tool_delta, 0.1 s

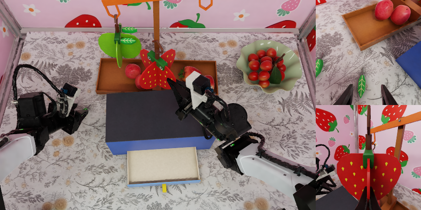R 31 598 350, -70 -13 70, 71 -1 71, 3. L -265 799 363, 40 66 64, 85 -1 -53, 44. Camera 867, -1 90 43, 100 1 0

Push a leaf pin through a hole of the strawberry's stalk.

R500500500500500500497 L491495508499500502500
